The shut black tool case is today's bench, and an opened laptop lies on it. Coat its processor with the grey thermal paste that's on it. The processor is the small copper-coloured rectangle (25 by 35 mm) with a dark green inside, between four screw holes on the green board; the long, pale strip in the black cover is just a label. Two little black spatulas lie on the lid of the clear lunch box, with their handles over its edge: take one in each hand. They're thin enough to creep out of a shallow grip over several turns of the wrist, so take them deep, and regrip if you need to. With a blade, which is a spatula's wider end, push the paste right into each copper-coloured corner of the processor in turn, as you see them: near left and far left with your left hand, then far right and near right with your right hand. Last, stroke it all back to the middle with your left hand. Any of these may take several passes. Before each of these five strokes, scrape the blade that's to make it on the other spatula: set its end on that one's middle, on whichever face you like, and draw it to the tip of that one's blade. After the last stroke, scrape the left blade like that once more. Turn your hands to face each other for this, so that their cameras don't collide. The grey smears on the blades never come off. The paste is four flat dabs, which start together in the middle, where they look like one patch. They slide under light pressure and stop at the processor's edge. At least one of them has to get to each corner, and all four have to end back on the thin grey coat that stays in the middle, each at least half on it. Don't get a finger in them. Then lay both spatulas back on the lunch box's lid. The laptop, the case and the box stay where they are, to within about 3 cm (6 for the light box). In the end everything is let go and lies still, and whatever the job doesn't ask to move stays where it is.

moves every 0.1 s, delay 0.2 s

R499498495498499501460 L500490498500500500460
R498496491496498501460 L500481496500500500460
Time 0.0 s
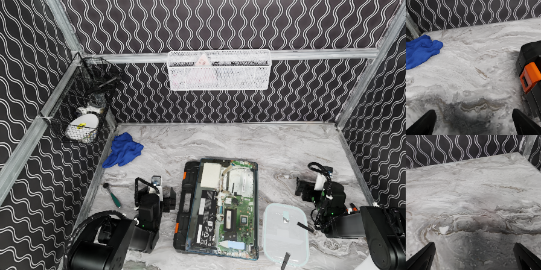C550 R594707367508544589598511485093 L446706362497540591599512497093

R496489487494494501462 L500464494500501500462
R494482486494490500482 L500454492499502500482
R495481485493486499490 L506452487495503500490
R495482486491484498500 L513456482492504500500
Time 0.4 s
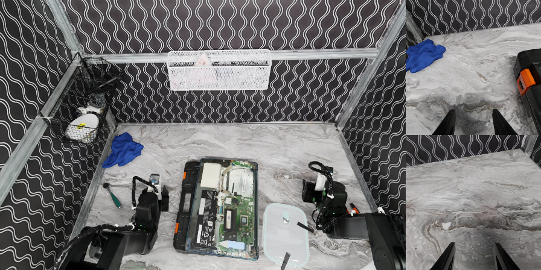C550 R594705365506548588598512487041 L445698361498539592599512498041

R493482485491481498500 L531472469488506501500
R490481483492479497500 L546487458485506501500
R488484476492477497500 L554503452484505502500
R485486471492475497500 L549509454486501502500
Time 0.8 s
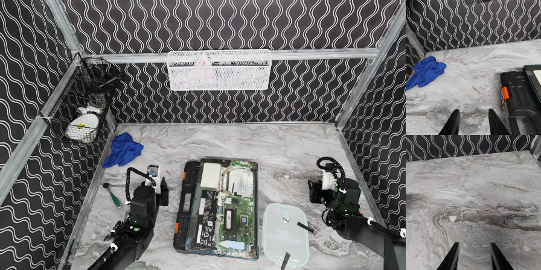C550 R594698361496553585599510498036 L453679356505537593599510491036

R483489465492472497500 L545510456489498502500
R481491462493470497500 L544506459491496501500
R479495459494469497500 L547502460493496501500
R477498458495468498500 L550500461495495500500
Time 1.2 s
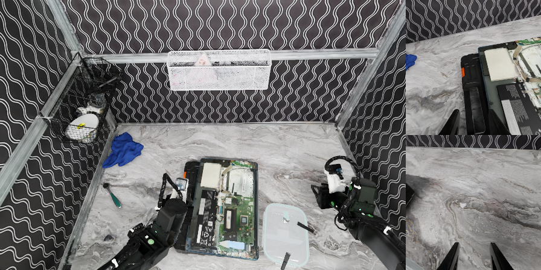C550 R593694353482559579598507518036 L476681340517549586596510476036

R477499458496468498500 L551500460495495500500
R478497459497468499500 L552499459496495499500
R479496460499468499500 L552498460496496499500
R479495460500469500500 L553498460496496499500
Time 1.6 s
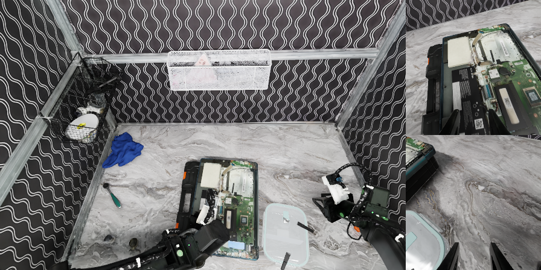C550 R590695341465565567591507541036 L498682325522556580594509468036

R479497459500469501500 L554499460496497499500
R479498459500469502500 L555501460497498499500
R479498460500470503500 L554507459497499500500
R480497460502470504500 L553513458497500501500
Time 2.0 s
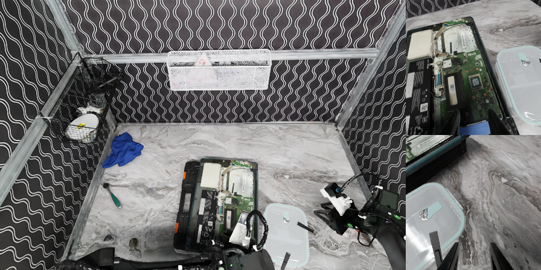C550 R587695331451568555577505564036 L521683309527560575593504463036

R481495464503472504500 L543523461497500501500
R482494467504474504500 L534530465498500501500
R484493475505478504500 L521530474499500501500
R487492481505482504500 L516525480499500501500
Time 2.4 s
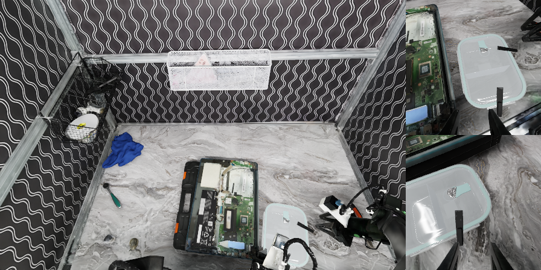C550 R585697321439569540558504581036 L541688294532564570591501458036

R490491487504488505500 L509512490
R492491492502493505500 L507502496
R493490494501497505500 L504497499
R493490495500499505500 L503498500
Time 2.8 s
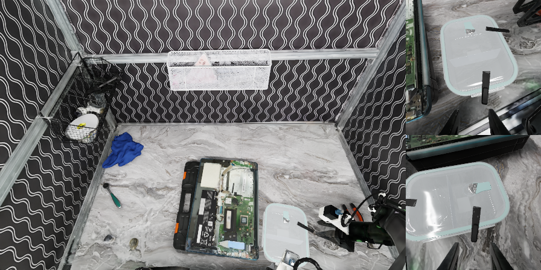C550 R583698316434568532543499590036 L545697288531566569590503456036

R493490496499500506500 L502499500
R493490496498500506500
R494491497498500505500
R495494497499500504500
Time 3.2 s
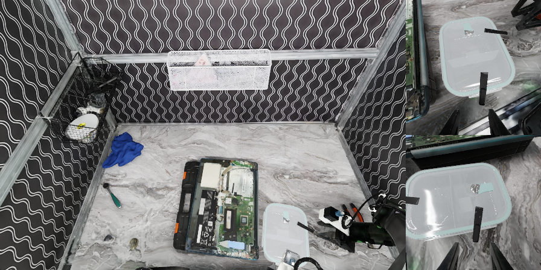C550 R582698316433567532541498591036 L546696288532565568590501457036

R496497497499500503500 L498501501
R498499498 L497500501
L498499501
hold
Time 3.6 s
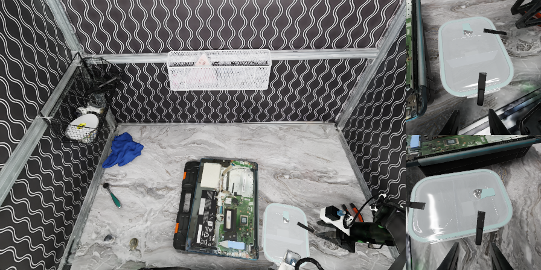C550 R581696315430565531541500591036 L547696288532566568590501457036

hold
hold
R500506502500500500490 L503504503501499500490
R500511504500499500490 L506509504501499499490
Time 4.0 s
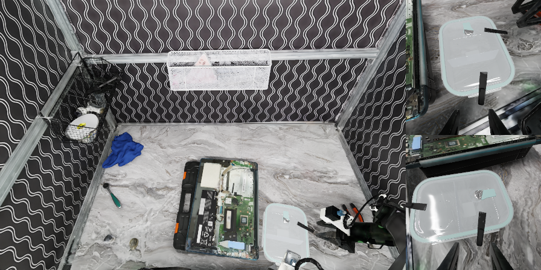C550 R581695315430564531541501591036 L546696288531566569590501457036

R499518506500499500494 L510515506500498499494
R499522507500498500500 L511518508
R498522507 L512515507
R498519507 L511512508500498497500
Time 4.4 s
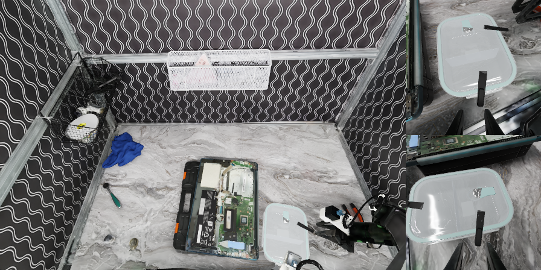C550 R581698316429564530541502591027 L547700288530566569591503458026

R498516506 L509509508500498497500
R498514505 L508507508500499497500
R497513504 L506507507
R497511503 L505505507
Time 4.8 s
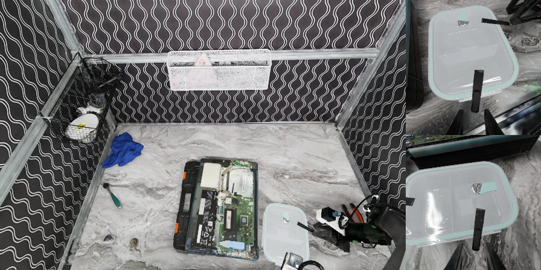C550 R581703317429564530540501592026 L550704288529566569591503458026

R497511502 L504508507
R497511502 L502510507
R496511502 L502510507
R497508502 L500508506
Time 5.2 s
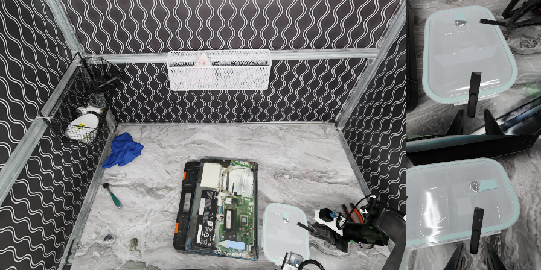C550 R581705318429564530540501592026 L551705289531565570591501459026

R498506502 L499507506
R498504501 L498506505
R498504500 L498506505
R497504500 L497506505
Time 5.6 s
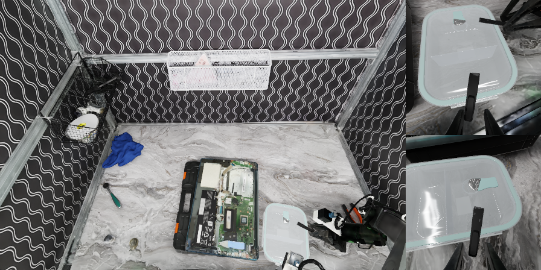C550 R580707318430564530540500592026 L552706289531565570591500459026

R497504500 L497506505
R498503500 L497506505
R499502500 L497505503
L499503501
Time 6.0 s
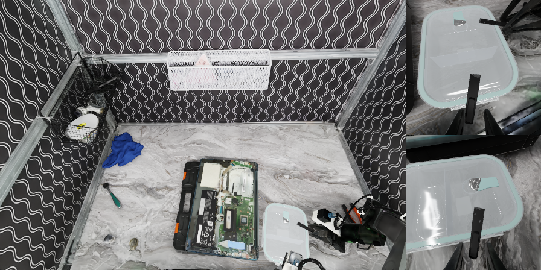C550 R580707318429564530540501592026 L552707290531565570591500459026

hold
hold
hold
hold
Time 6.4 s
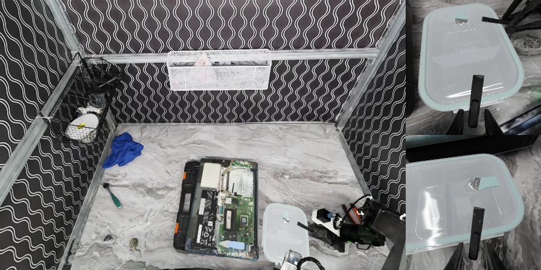C550 R580708318430564530540501592026 L551708291530565570591501459026

R500500500500499500495 L500500499499500500495
R500500500500499500495 L500500499499500500495
R500500500500499500494 L500500499499500500494
R500499500501499499494 L500500499499500500494
R500499500501499499494 L500500499500500500494
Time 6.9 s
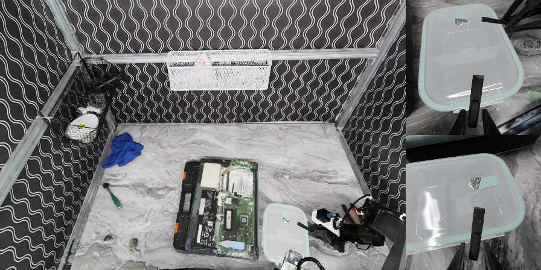C550 R580708318429564530540502592021 L551708291531565570591501459021

R500499500500499499494 L500500499500500500494
R501499500500500499494 L500500499500500500494
R501499500500500499495 L500500499500500500495
R501499500501500499495 L500500499500500500495
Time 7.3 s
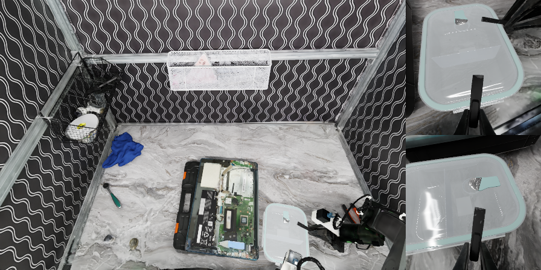C550 R579708318429564529540502592013 L551708291531565570591501459013

R501499500500500499495 L500500499500500500495
R501499500500500499495 L500500499500500500495
R501499500500500499495 L500500499500500500495
R501499500500500500507 L500500500500500500507
